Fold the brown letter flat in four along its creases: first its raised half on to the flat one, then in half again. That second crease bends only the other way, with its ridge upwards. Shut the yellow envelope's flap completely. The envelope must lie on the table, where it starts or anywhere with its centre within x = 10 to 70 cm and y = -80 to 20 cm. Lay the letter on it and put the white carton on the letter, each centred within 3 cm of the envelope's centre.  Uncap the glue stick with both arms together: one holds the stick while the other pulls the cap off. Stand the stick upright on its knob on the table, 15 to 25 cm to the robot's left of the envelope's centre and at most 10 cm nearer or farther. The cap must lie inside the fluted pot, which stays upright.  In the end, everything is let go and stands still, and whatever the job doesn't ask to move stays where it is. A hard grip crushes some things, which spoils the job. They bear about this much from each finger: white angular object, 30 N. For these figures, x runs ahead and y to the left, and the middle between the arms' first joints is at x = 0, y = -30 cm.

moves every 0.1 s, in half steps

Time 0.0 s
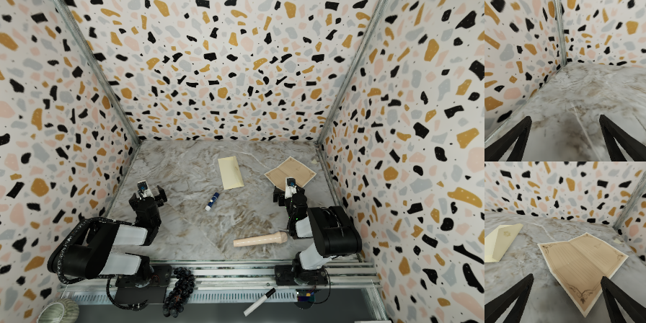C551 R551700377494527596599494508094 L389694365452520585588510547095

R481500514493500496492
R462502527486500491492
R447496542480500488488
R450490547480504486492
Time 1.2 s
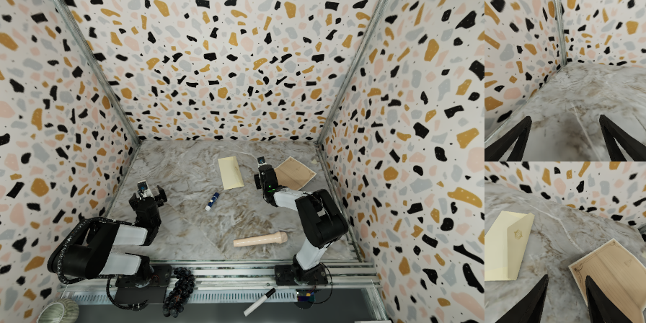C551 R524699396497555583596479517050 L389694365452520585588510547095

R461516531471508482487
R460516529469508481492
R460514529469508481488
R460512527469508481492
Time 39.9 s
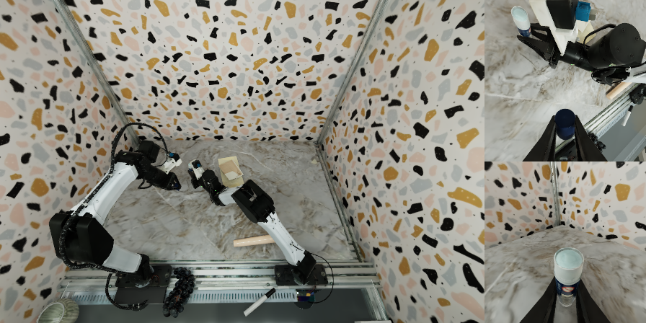C551 R431705402427512568568504573024 L429678359540590519588469464024

R497566504501496484490 L423514446491468527490
R498562502498496489490 L425514446489470524490
R497544504497498493490 L425516446489472524490
R497526504 L426518444489474522490
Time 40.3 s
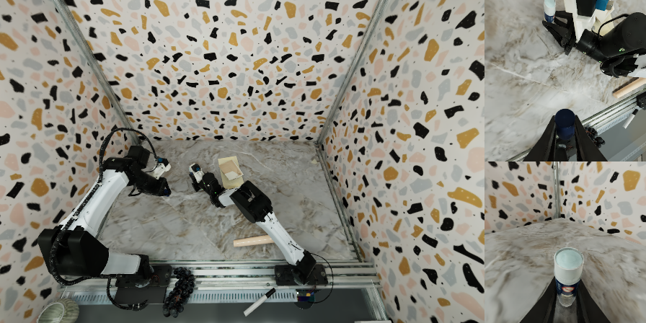C551 R431711402428516567568500573024 L421678353532593519593473475024

R498516502 L426520442489476522490
R498512502 L426518442489478522490
R498514502496496501514 L428518443489480522490
R498514502496496501508 L428520441487482522490
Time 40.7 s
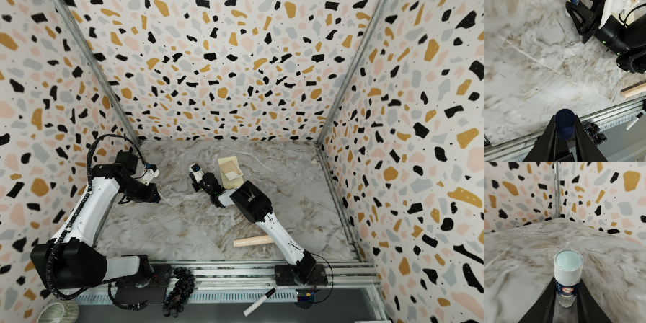C551 R431712402428516567568499573026 L411679346524595519597478487024

R498514502496498499525 L429520439487484522490
R500518500496498499518 L429520437488484520490
R500518498496498499511 L431520437488486520490
R500514498 L431520437487486522490
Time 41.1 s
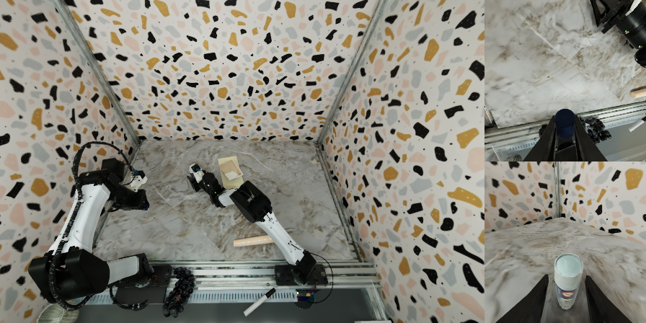C551 R431713402427516567568500574051 L402681339517597517598483498024

R515496487 L433520437485488522490
R530480473 L434520435485488522490
R543470460 L434518434486488520490
R546438456 L434518432484488519490
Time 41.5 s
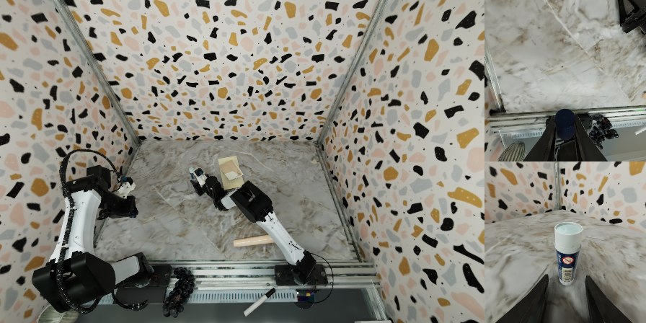C551 R435718399428521566567500574051 L392682331511598515599488507024

R543418458507500507505 L437518430484490519490
R541406459508500510505 L441518429482492519490
R526414475510500510500 L443518427482494519490
R513426488510500510500 L446518426482496519490
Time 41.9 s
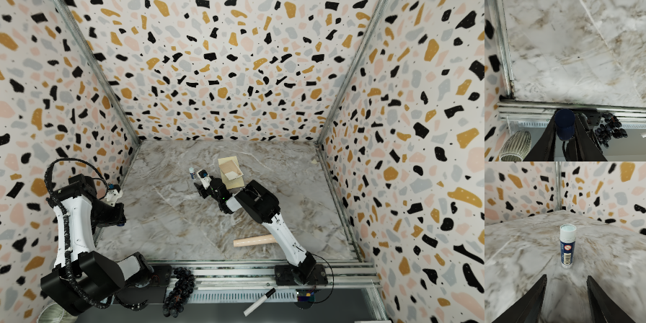C551 R442712392428522566567500574056 L382683322504599512599495516024

R503442496508500510500 L448518422482498517490
R503458495507500507500 L453516421480500516490
R505458495505500505500 L455514419479502514490
R505458495505500505500 L457514420479504512490
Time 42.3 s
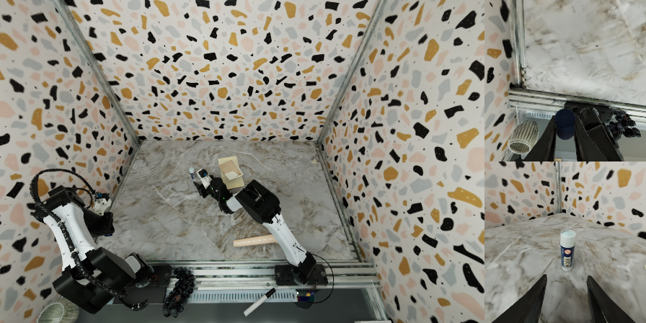C551 R442711392427520566567500574056 L374684313498600508598500521024

R503460496505502505500 L460514416479506512490
R500466500505502505500 L464514417479508512490
R500484500 L468514418480510510490
L468514418480510510490
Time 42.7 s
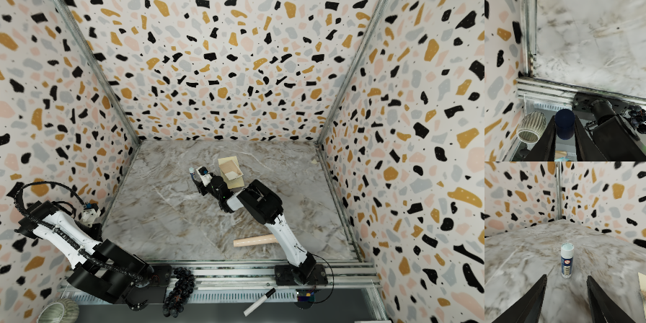C551 R442705392427516566567500574056 L368684302494600504598505522024

R500510498 L468514418480510508490
R500508498 L468514418480510508490
R500506500 L467514420482510509490
R500506500 L469516420482510509490
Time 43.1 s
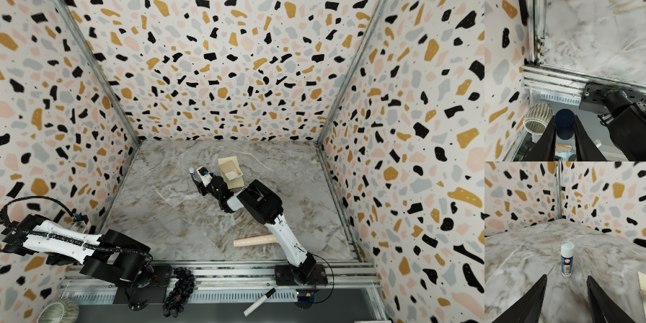C551 R442705392427516566567500574056 L363685291492600500597508522024

R500506500 L471516421484510507490
R500506500 L471516421485510505490
R502506500 L471516421485510505490
R502506502 L473518423487510503490
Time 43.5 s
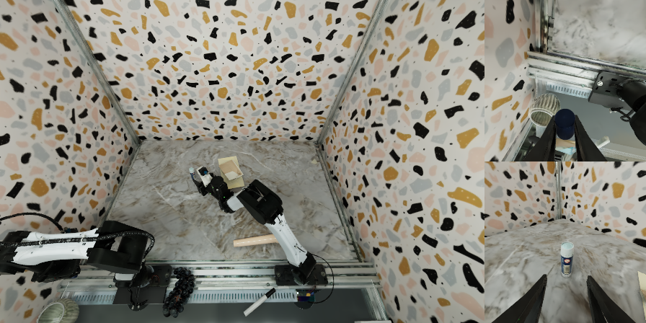C551 R442705392427516566567500574056 L359686280489599497597511522024

R502506500 L473516423487510503490
R500506500 L472516425489510504490
R500506500 L472514427489510504490
R500506500 L470510427491510506490
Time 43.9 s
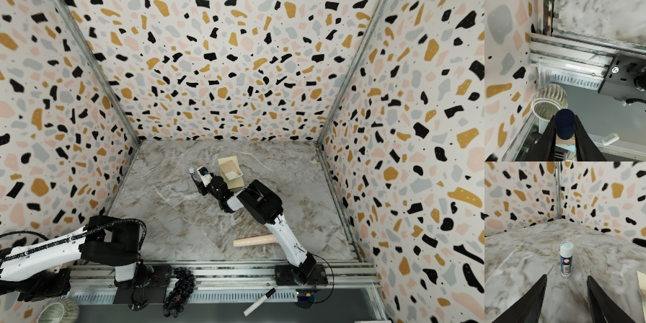C551 R442705392427516567568500574056 L356689268489599495597511521024

R500506500 L476504448491508506490
R500506500 L473500452490508508490
R500506500 L474498456491508506490
R500506500 L477500452493504507490
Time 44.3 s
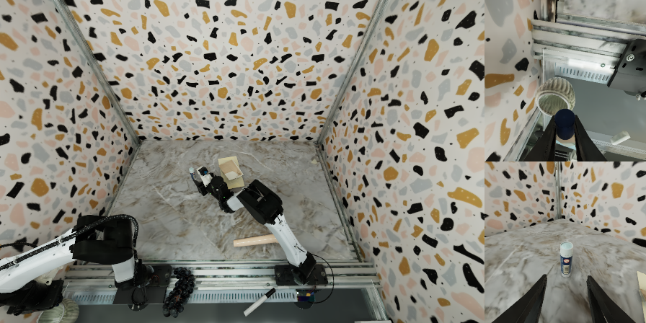C551 R442705392427516567568500574056 L353689261487599495597513518024

R500506500 L483500464493502505490
R500506500 L486498469493502505490
R500504500 L485498472493502505490
R500504500 L486498469493500503490
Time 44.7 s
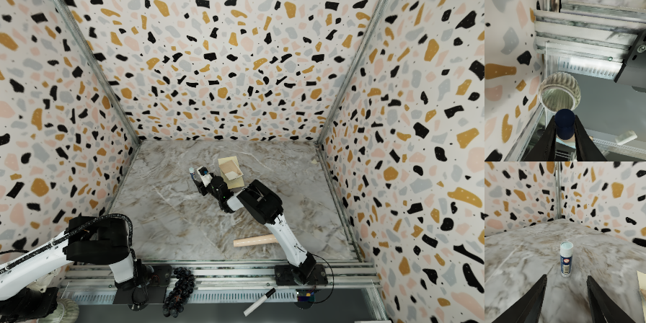C551 R442705392427517567568500574056 L351690258486599495597515517024

R500504500 L488500471493500503490
L487498473493500503490
L489498473491500502490
L489498473491500502490
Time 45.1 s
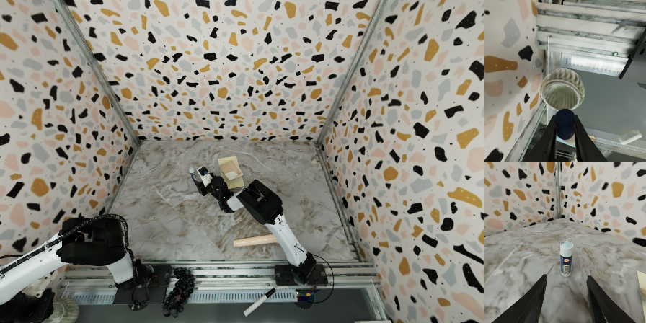C551 R442705392427517567568500574056 L350690255485599494597515516024

L492500478493498503490
L493498482493498503490
L495498487494498501490
L496498489494498501490
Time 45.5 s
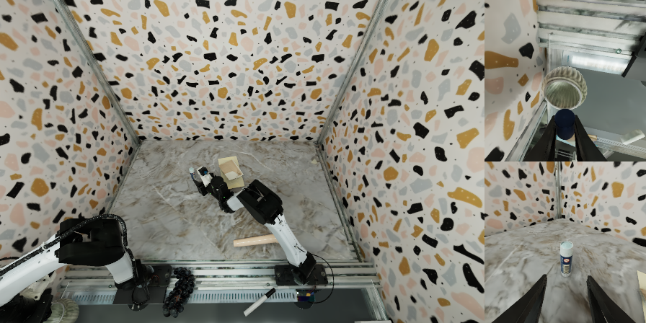C551 R442705392427517567568500574056 L349690254485599494597516516024

L496498489494498501490
L498498489494498501490
L500498492494498501490
L500500492
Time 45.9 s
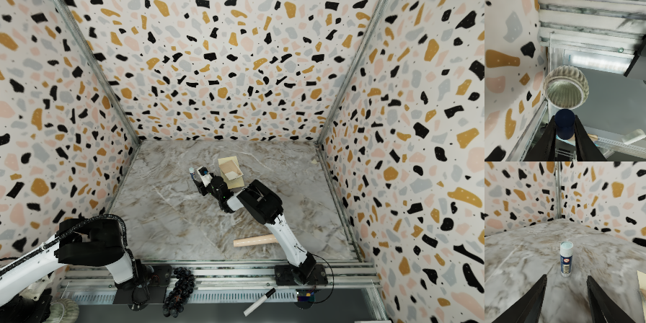C551 R442705392427517567568500574056 L349690253484598493597517516024

L501500494
L503500496
hold
hold
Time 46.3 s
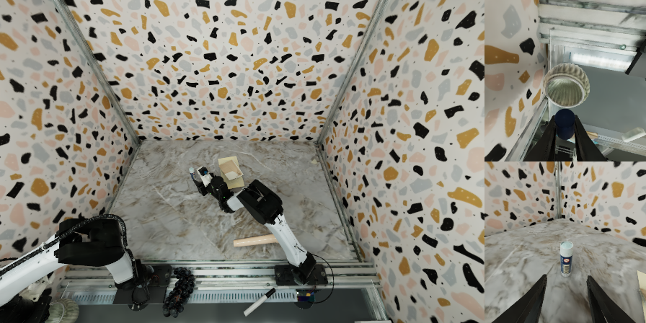C551 R442705392427517567568500574056 L349690252484598491597517516024

hold
hold
hold
R520492490495504495538 L495518503500500502490
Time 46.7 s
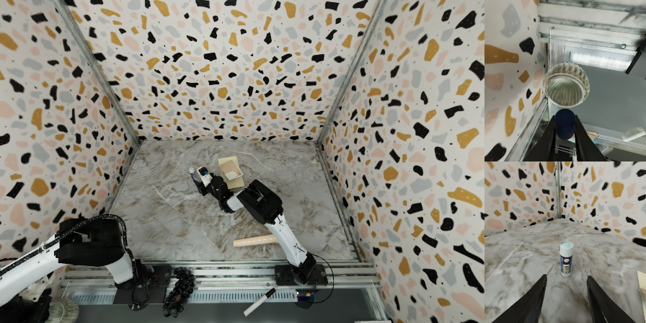C551 R442706392427517567568500574065 L349690252484598491597517516024

R541484478487510491538 L491538506499502504490
R561472470482514486520 L487554505499504504490
R567438471486518489500 L483556505497504505490
R566414477489520494500 L478546498497502505490
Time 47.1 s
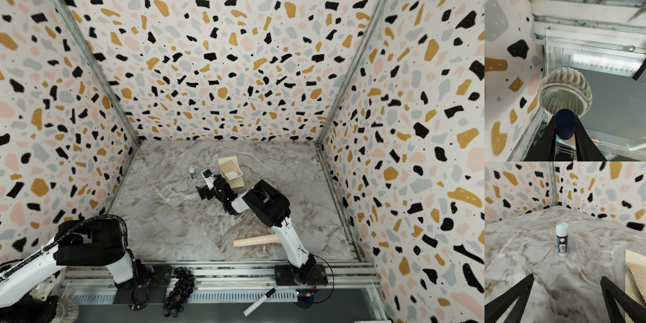C551 R451706387433530568571501570093 L348697253483598491597518515024

R568422475489520492500 L480542496
R573448472484522489500 L481540492
R576466468480522486500 L487544495
R580474467478522485500 L489546496
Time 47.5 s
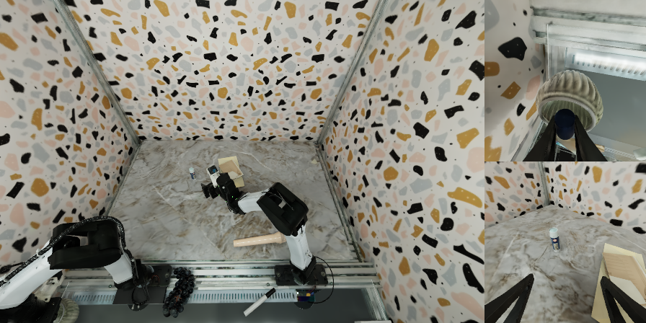C551 R460698383441538571578503563093 L346702252481598489597520514024

R582474466480522486500 L488546498
R583474464480522486500 L490534498
R583478462480522486500 L494522499
R586484460480522488500 L496514501502502500514
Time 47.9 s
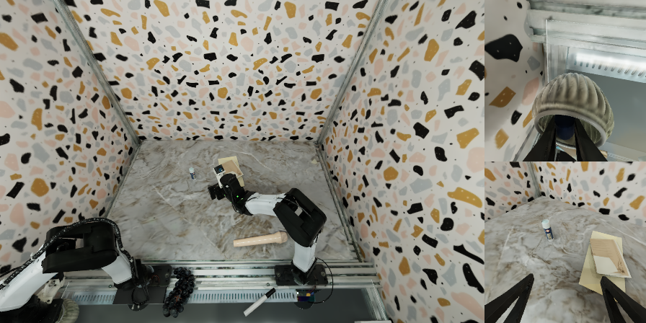C551 R470694378450548572583503556093 L345706251481597489597521514025

R588490459480522488500 L500512502502502498509
R590496459480524488500 L503514505503502496506
R592498461482524490500 L503514505
R595500462482526490500 L503512505
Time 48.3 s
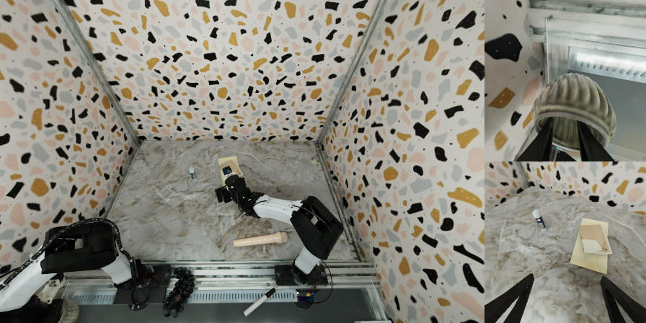C551 R481692372458557571588504548093 L345706251481598489597521514032

R596502460482526490500 L503508505
R596502460482526490500 L509484506
R594504458482524490500 L513462509
R594506458482524490500 L518434512
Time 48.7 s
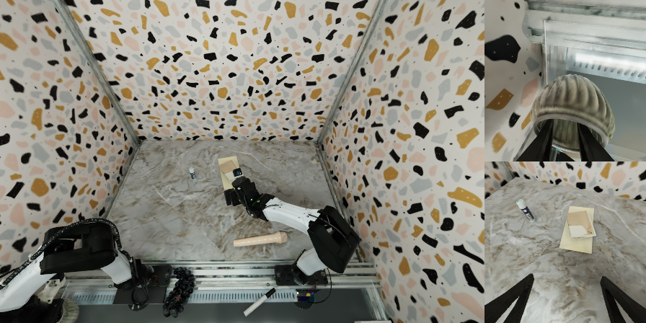C551 R493692366467564570592505538093 L345705252482598490597519514032

R597508456482524490500 L520408512
R592508458484524491500 L520392512
R588510459484522491500 L525392515
R572510466486518491500 L525416515
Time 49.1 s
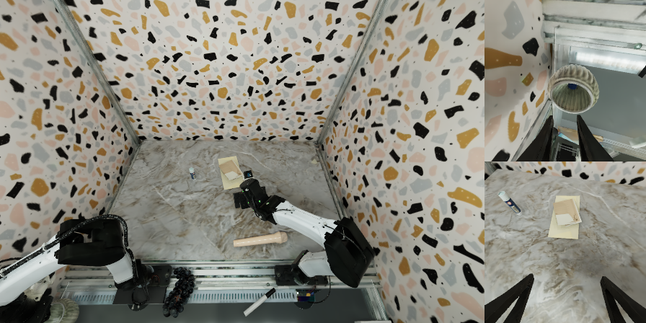C551 R504692361475570567596506529093 L346691252480597489597522514032

R575510464486518491500 L523448515
R582510459484520491500 L520474512
R591510453482522490500 L514484509
R593508452482522490500 L507482506
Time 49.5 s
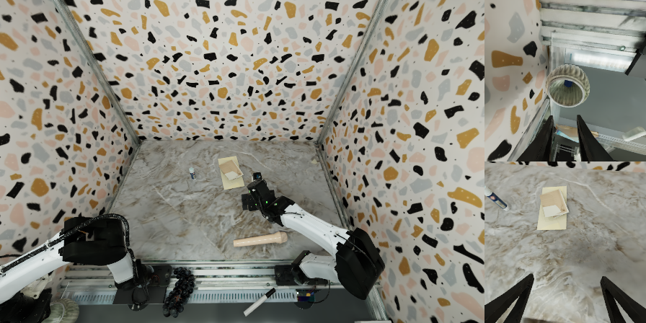C551 R514691357482574564598506520093 L349689254483598490597518515032

R592512449480522490500 L504480503
R593516445478522489500 L502480502
R591518443475522491500 L500482502
R589520443475522493500 L498486500
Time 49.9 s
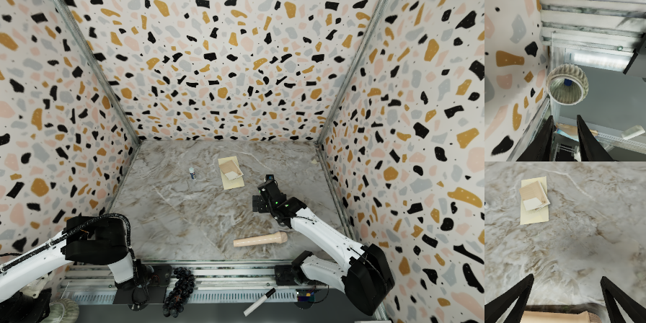C551 R526690352492579560600505507093 L349687254482598490597519514032

R586520440475522495500 L500494500
R584520438474520497500
R582520437474520497500
R580520437474520499500
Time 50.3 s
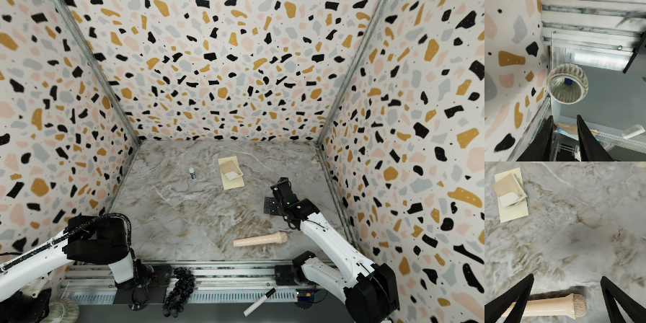C551 R539690347499584555600505493093 L349686254482598490597519514032

R577520434474520499500
R575520434471520500500
R575520434471518500500
R573518433471516502500
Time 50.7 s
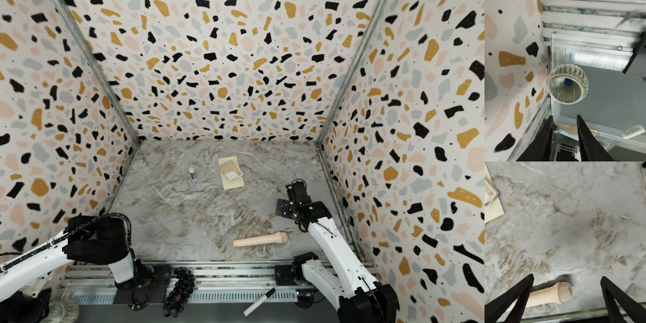C551 R552691341506589546597506477093 L349686254482598490597519514032

R568514434473514503500
R562512435474514505500
R559508439476512505500
R557504440476512505500
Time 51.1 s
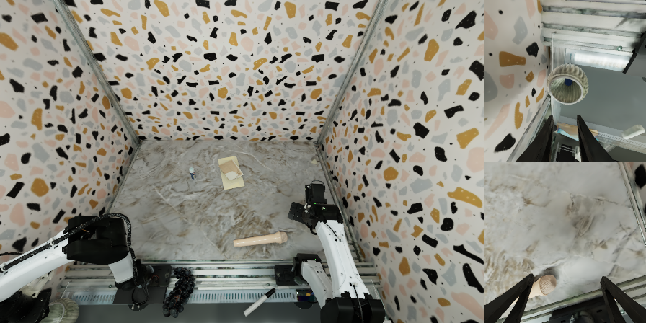C551 R565693334510593535592504461093 L349686254482598490597519514032

R555500442478510506500
R552496445480510508500
R550496443482510507500
R546496442482510507500
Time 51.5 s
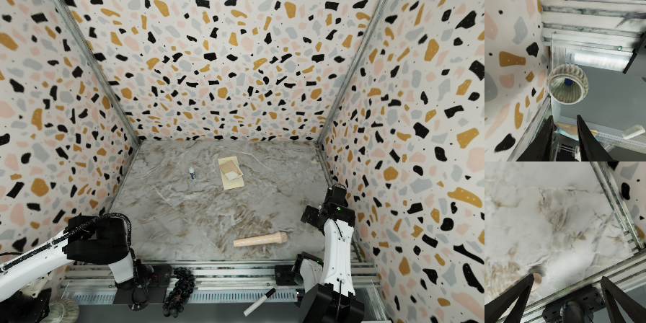C551 R577693327513596526585503448093 L349686254482598490597519514032

R543498437484510507500
R539496437486512507500
R536496434489512506500
R530496433491512506500
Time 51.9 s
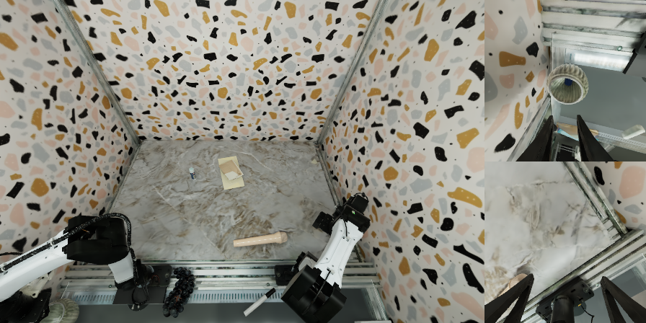C551 R587693317516597519576500435093 L349686254482598490597519514032

R526496430493512505500
R523496429495512503500
R516494430500512502500
R512496429502512502500
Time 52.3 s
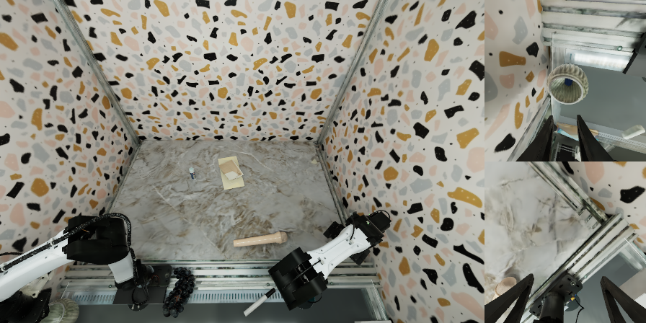C551 R594693306519597514565499424093 L349686254482598490597519514032

R508498430502512500500
R505500434504510501500
R503504435504508501500
R505506438506508499500
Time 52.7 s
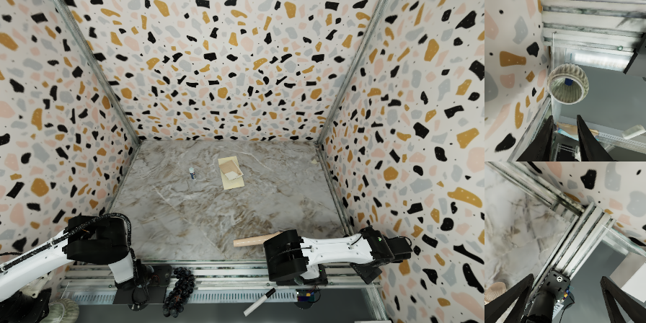C551 R599692292524596512552498414093 L349686254482598490597520514032

R508508440507506497500
R509510445507506495500
R511514445507506495500
R511516447507506493500
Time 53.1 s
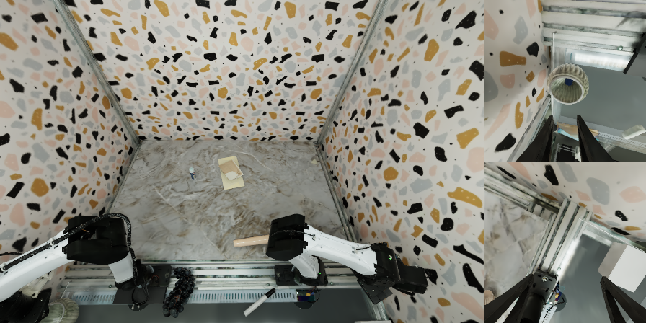C551 R603693280529595509540497408093 L349686254482598490597520514032

R511518445510508492500
R513518447510508490500
R515516448508508489500
R516514450509508487500
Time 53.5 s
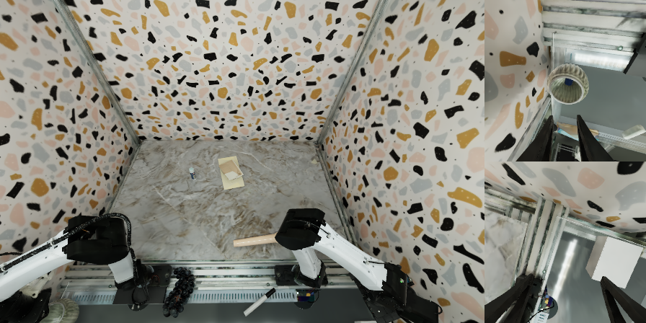C551 R605695269533594508530498405093 L349686254482598490597520514032

R519514449509508487500
R519514447509510486500
R523512448507510485500
R525506446508512483500
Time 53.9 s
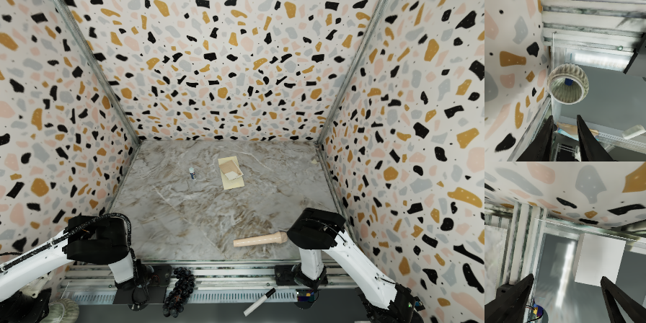C551 R608699256538592506518499402093 L349686254482598490597520514032

R527504448506510483500
R526498452506510483500
R524492460504508482500
R521486478503502486500
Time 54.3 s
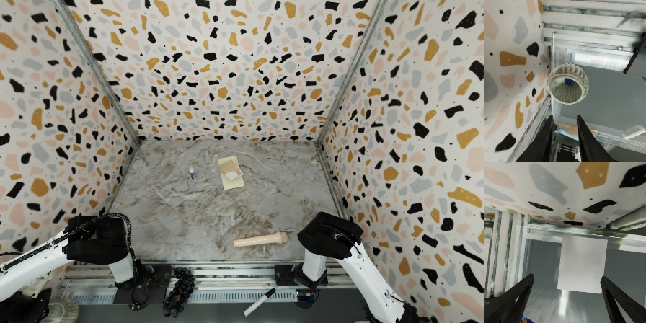C551 R611701247543590503510499400093 L349686254482598490597520514032

R515488485504502489500
R515490489504502489500
R511492488506502491500
R510492490506502491500
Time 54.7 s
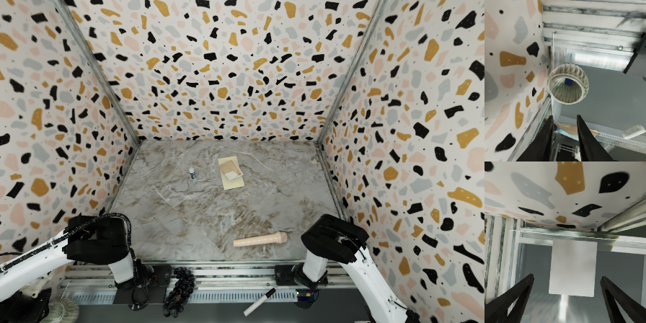C551 R612701243546589502507499400093 L349686254482598490597520514032

R510492492506502491500
R510490492506502491500
R510490492506504491500
R509490496506502493500
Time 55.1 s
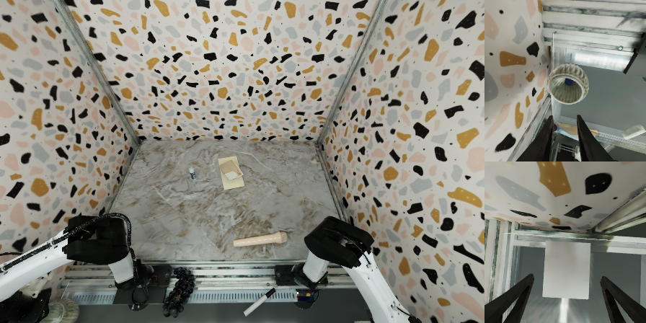C551 R613702241548588501505498400093 L349686254482598490597520514032

R508490502506502493500
R505488505507500495500
R505490507507500495500
R502490509507498495500
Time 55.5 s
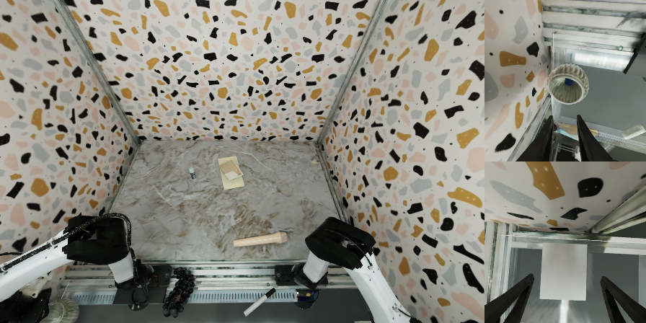C551 R614702240549587500504498400093 L349686254482598490597520514032

R502492511507498495500
R500492510507498497500
R500494510
R498496508
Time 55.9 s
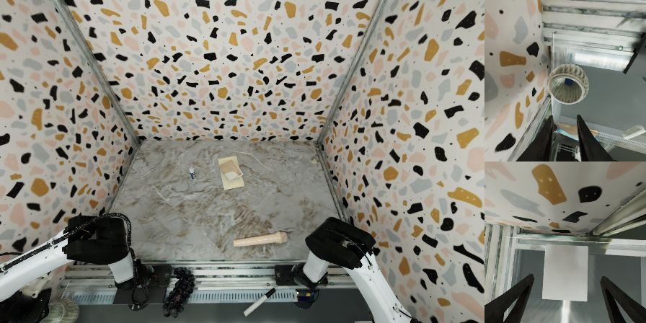C551 R614701240550586503504501400093 L349686254482598490597520514032

R497500505
R497500504
hold
hold
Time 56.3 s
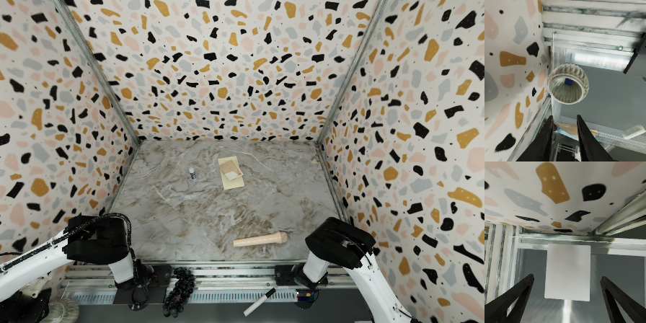C551 R614701241550587504505502400093 L349686254482598490597520514032

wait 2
R498512498
R498526500498502500500
R496540499
R493554503
R493542503
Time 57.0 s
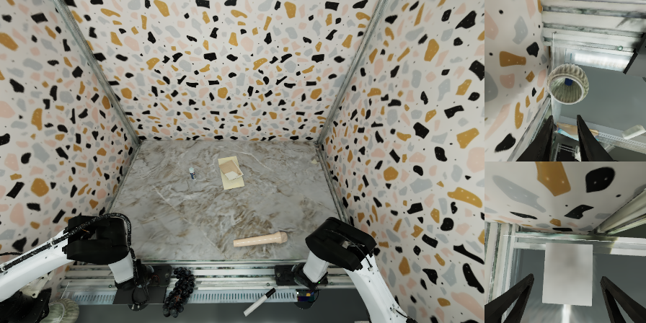C551 R614704241550586503504501400093 L349686254482598490597519514032

R498530500
R500530498
R498542500
R495552503
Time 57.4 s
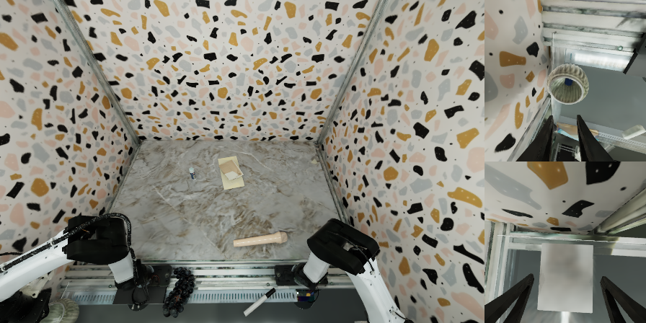C551 R614707241551586503504500400093 L349686254482598490597519514032

R495552503
R498542502
R498530500
R498528502
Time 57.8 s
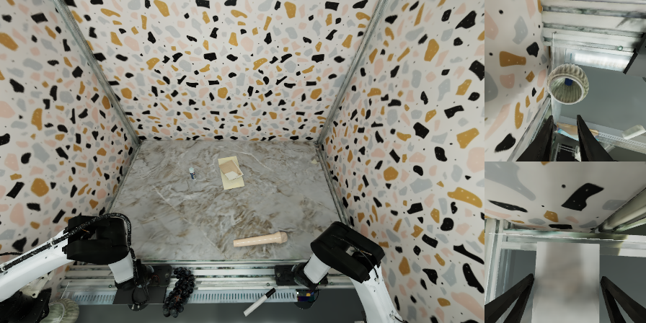C551 R614711240551586503504501400093 L349686254482598490597519514032

R497532504
R495538505
R494538507
R495532505
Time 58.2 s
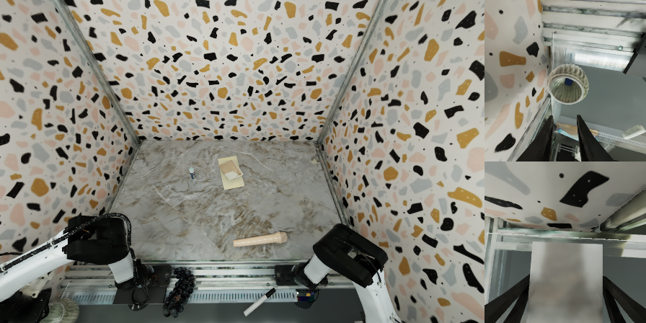C551 R614714240551586503504501400093 L349686254482598490597519514032

R495524505
R495520505
R494520507502502502495
R492520509503502505495
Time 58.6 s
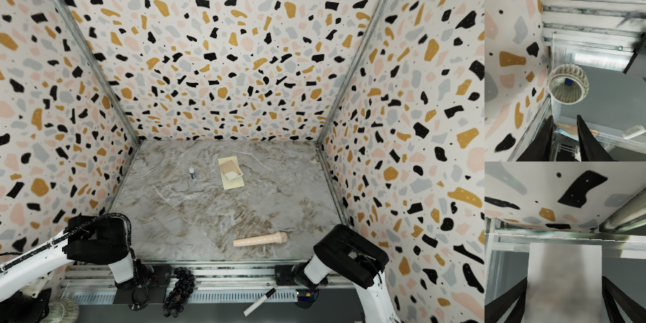C551 R614715240551586502504500400091 L349686254482598490597519514032

R492520509503502505495
R494516507503502505495
R495510503502502502495
R498506502500502502495
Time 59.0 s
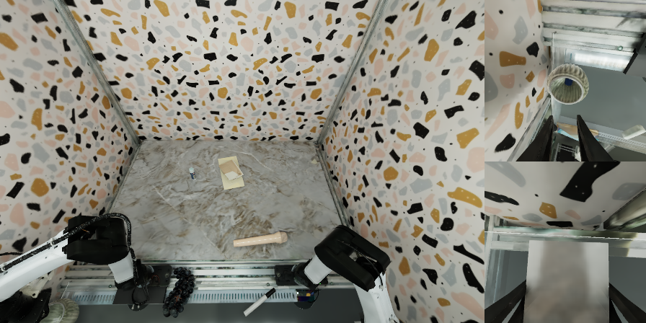C551 R614716241551586503504501400085 L349686254482598490597519514032

R496504501500502502495
R498504502500502502495
R496504501500502502495
R496504501500502502508
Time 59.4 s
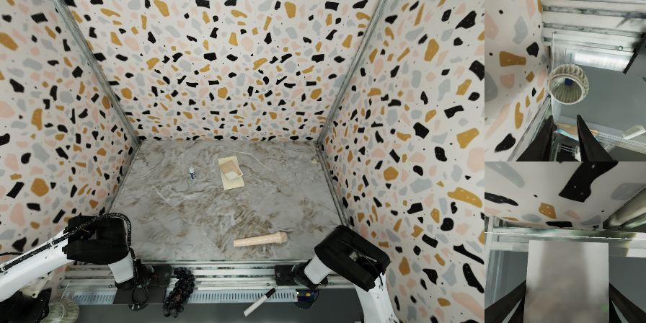C551 R614716241551586503503501400085 L349686254482598490597519514032

R494504501
R494504501
R496504501
R495504503
R495504503
R494504501
R494504501
R494504501
R495504503
R493466513
R490428520
